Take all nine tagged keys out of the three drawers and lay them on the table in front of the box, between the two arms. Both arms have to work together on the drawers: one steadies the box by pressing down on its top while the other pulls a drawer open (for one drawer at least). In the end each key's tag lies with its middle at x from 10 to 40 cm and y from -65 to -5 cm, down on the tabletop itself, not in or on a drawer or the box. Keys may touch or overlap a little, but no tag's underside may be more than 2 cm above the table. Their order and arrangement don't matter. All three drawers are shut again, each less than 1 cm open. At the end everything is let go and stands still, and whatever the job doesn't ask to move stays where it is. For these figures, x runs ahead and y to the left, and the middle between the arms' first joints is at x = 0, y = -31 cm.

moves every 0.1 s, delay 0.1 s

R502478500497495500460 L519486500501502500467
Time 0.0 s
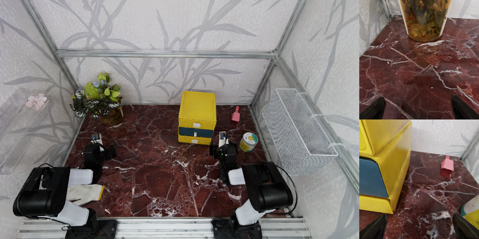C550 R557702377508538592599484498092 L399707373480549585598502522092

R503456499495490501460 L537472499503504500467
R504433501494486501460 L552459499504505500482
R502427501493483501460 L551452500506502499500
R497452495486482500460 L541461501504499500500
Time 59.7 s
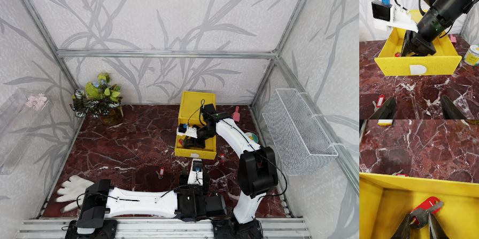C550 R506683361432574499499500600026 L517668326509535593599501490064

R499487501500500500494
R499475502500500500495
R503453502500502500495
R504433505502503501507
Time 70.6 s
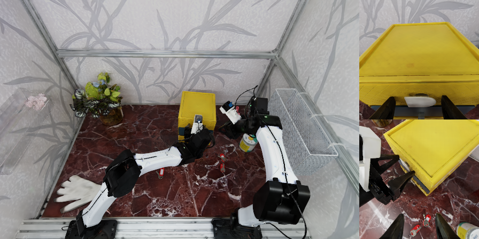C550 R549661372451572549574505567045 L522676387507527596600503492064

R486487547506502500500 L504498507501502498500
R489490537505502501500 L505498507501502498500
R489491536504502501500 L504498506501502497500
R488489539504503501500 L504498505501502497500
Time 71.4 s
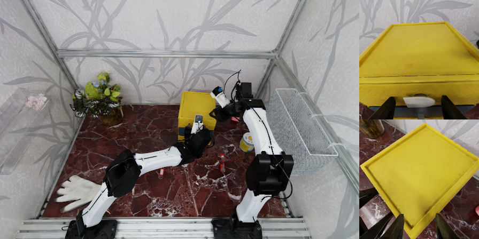C550 R541661395452571551575504566045 L522676387508528596600503491064

R485491546505502501500 L501531485
R488495534503502501500 L500526487
R487499533503502501500 L503524496502500496500
R487500535503502501500 L505522504503500495500
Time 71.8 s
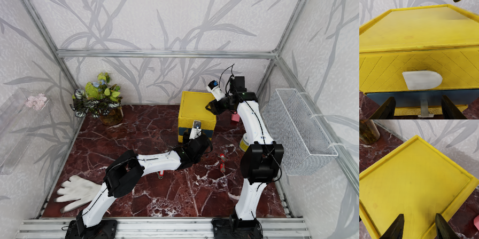C550 R537662406452570552576504565045 L521686384509529595599505490064

R486499539504502501500 L503528507502500496500
R487502534503502500500 L502530505
R490505525 L501519504
R493505520 L501507503502500497500
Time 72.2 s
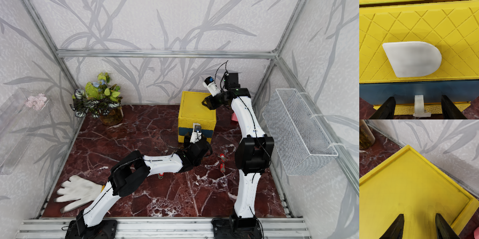C550 R533664416452569554576503565045 L522694385509529595599504490064

R494504517 L502500502502501496500
R495502514 L502500501502501497500
R496502510503501501500 L501502501
R497502506503500501500 L501503500
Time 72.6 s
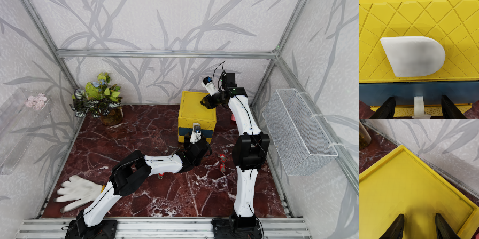C550 R533666419452569554577503564045 L522693386509527596599502490064

R498504504 L500504500
R499506501 L500503500
R501509497 L500503500
R501511495
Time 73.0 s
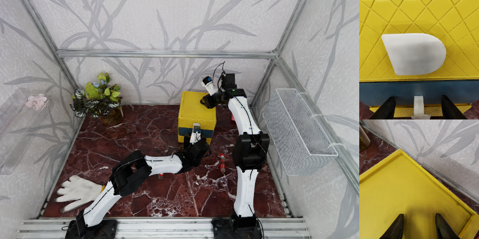C550 R533667421452567557577501564045 L522694386510526596599501490064

R501511495
R501511495497500500500
R501511494496500499500
R501511494496501499500
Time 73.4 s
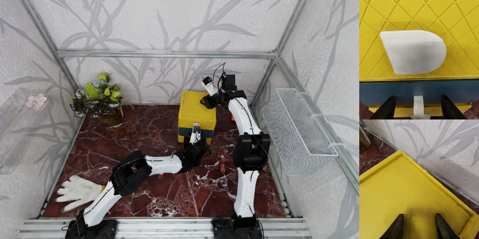C550 R533667421451565558577500564045 L522694386510526596599501489064

R501511494496501499500
R502511494496501499500
R502511495495501499500
R502511495495501499500
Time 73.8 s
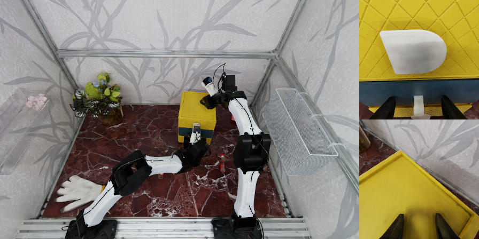C550 R533667421451565559577500564045 L522694386510526596599501489064

R502511495495500499500
R501510495495500499500
R501509495496500499500
R501509496496500499500
R501509495496500499500
R501509495496500499500
R501509496496500499500
R501509496496500499500
R501509496496500499500
R501509496496500499500
R501509496496500499500
R501508496496500499500
R501511495496500499500 L501499500500499500460
R502513495496500499500 L501499499500498500460
R502513495496500499500 L501499499500498500460
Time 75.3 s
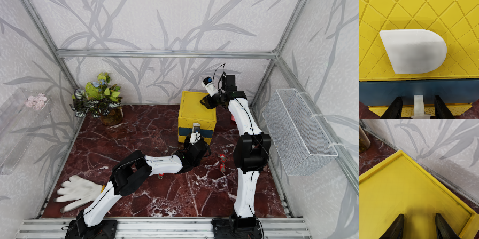C550 R533667421451565558577500564045 L522695386510527596599502489025

R501512495496500499500 L501497500500498499475
R501513495496500499500 L501494500501497499488
R501513495496500499500 L501494501501498499489
R502513495496500499500 L501494501501498499489
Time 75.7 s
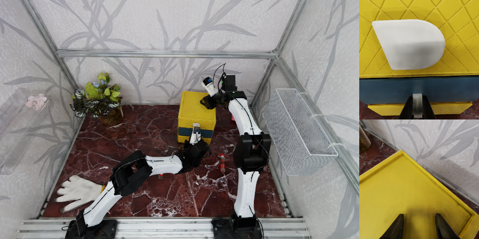C550 R533667421451565559577500564045 L522695385509527596599502490012

R502513495496500499500 L501495500
R502513495496500499500 L500494486
R501513495496500499500 L498495471
R501513495495500499500 L495495459
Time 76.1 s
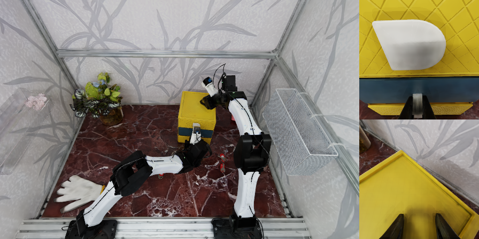C550 R533667421451564559577500564045 L522695384508527596600501491012

R501513495495500499500 L494495450
R501513495495500499500 L494495448
R502512496496500499500 L496494463
R502512496496500499500 L496494463
